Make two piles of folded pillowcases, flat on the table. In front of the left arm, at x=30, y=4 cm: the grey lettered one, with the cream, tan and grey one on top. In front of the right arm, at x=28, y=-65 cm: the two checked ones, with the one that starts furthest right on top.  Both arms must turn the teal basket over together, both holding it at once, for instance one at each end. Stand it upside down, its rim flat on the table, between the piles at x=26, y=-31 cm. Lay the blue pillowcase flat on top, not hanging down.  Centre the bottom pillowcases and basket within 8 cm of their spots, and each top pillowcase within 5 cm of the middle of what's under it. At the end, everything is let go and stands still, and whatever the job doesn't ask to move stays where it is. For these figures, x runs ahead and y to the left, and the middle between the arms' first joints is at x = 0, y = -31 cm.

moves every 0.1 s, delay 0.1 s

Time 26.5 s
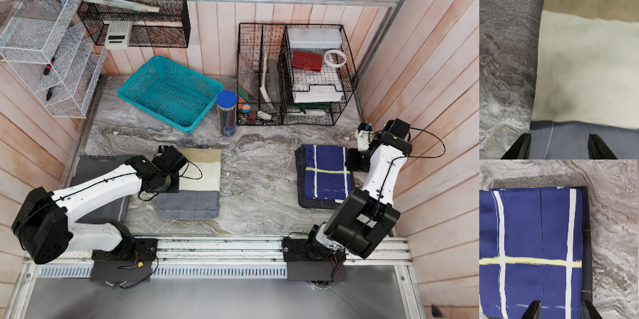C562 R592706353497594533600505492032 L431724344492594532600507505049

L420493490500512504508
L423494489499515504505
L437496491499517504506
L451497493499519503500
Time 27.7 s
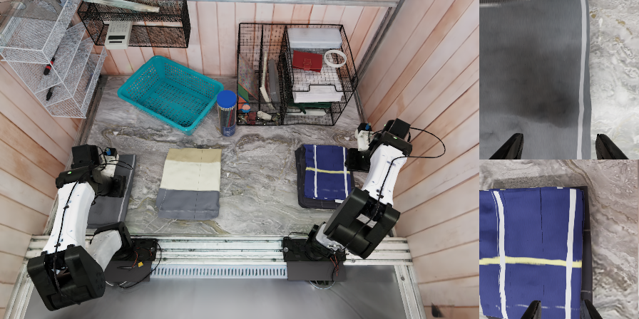C562 R592706353497594533600505492032 L396722340493595531599509494059

L499497504503500501500
L499499503
L499499502
L500500501
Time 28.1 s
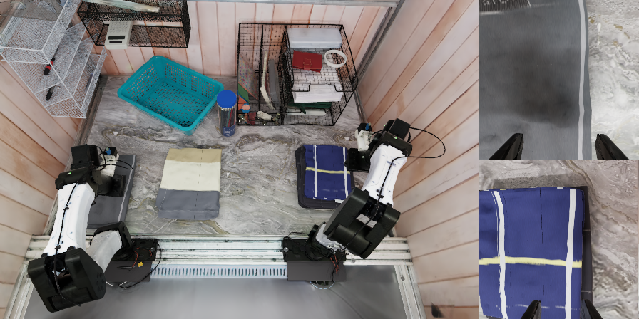C562 R592706353497594533600505492032 L396721341492594533599510494059

hold
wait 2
L511519499
L522537498
L519541497
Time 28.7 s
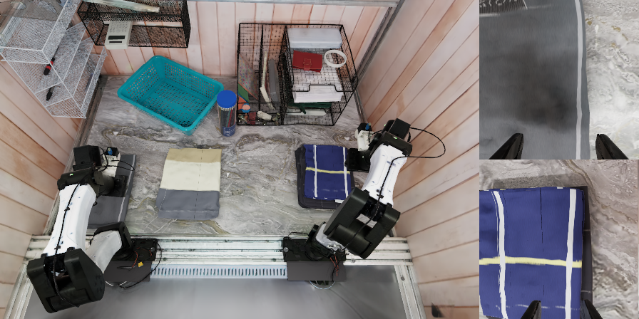C562 R592706353497594533600505492032 L399724340493594533599510492059

L505531502501495501500
L494517509504493502500
L493514510505495502500
L494512507503497502460
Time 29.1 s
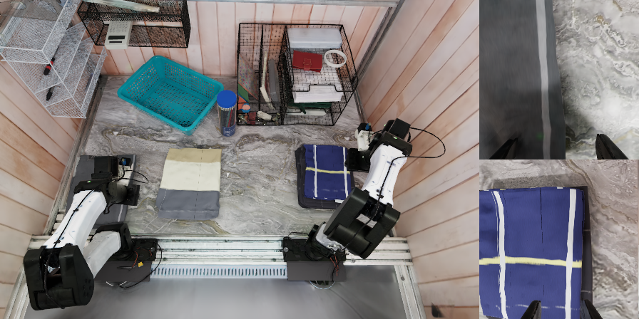C562 R592706353497594533600505492032 L403735338495595531599508491059

L495510505502497502460
L498509502500498500460
L500508497498498499479
L500508494497499499489
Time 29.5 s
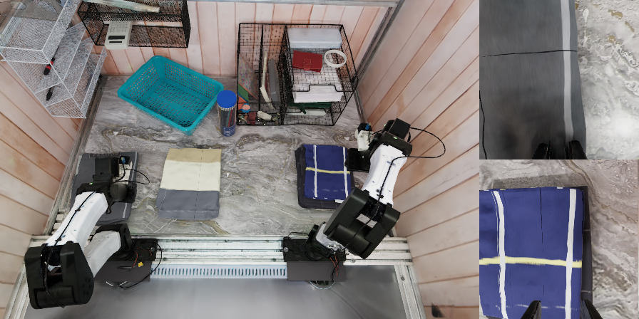C562 R592706353497594533600505492032 L402736342492592537599512493010

L500507493496499499491
L500507492496499499491
L500508492496499499491
L500507493496499499491
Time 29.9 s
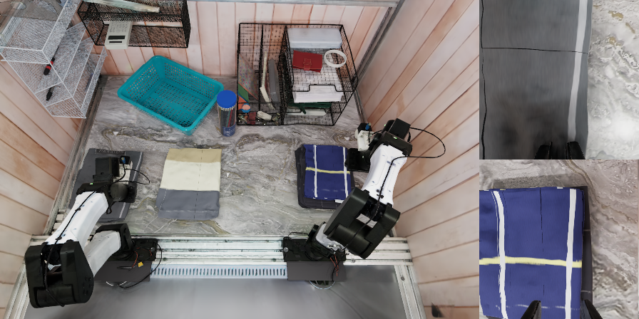C562 R592706353497594533600505492032 L402736342492592537599512493009

L500506493496499499491
L500506493496499499491
L506499499496499496491
L512493505496498493491
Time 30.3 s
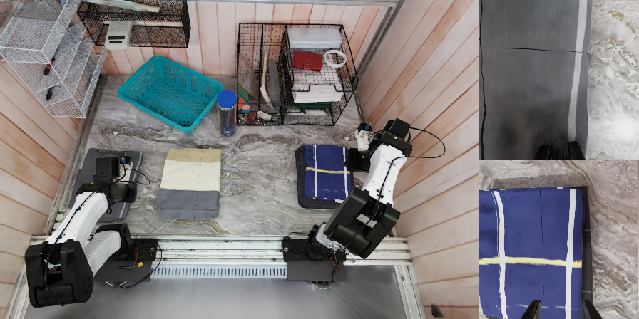C562 R592706353497594533600505492032 L402737342492592537599512493009

L522493517496497493491
L531494527498496495491
L535495534499496497491
L532495537501493498491
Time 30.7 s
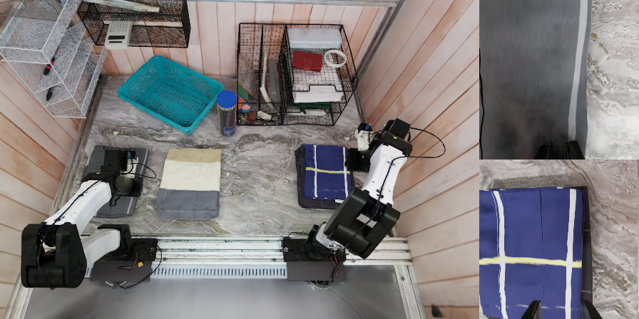C562 R592706353497594533600505492032 L409736347496594533600507493009

L524499530500492499491
L518501524500493499491
L510501514500495500523
L505501506500497500523
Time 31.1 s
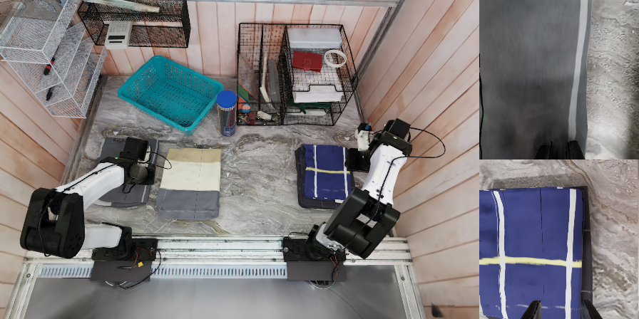C562 R592706353497594533600505492032 L417736357496594533600506497011

L501500501499498500519
L498500499
L497500499
L498500499
